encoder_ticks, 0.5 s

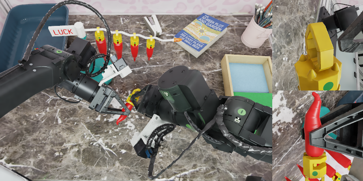R joints 54 71 61 -32 2 -108, 219 -8 223, 45 59 -67, 13 70 70, 41. L joints -25 96 68 -58 66 22, 214 35 179, -36 -85 -39, -54 -15 83, 21. Camera -2 3 716, 46 1 -89, 1 -100 0
2658,2857,2739,1688,2074,815,41,1763,3143,2825,1390,2803,2301,21

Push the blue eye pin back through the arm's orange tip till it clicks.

2687,2742,2640,1726,2208,1047,46,1727,2934,2615,1809,2635,1972,0
